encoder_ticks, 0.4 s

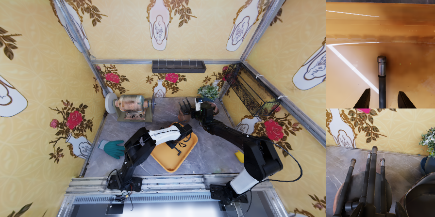R joints 24 102 65 13 7 2, 491 -117 180, 88 24 -41, 26 -96 1, 36. L joints -51 117 85 -59 -14 -106, 266 39 42, 17 18 -97, 81 -58 3, 32. Camera -45 74 796, 64 5 -77, 8 -100 0
2316,3214,2788,2196,2129,2075,36,1467,3378,3016,1373,1885,845,32

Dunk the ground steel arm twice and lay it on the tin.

2313,3240,2768,2218,2128,2063,0,1467,3410,2998,1406,1886,852,32
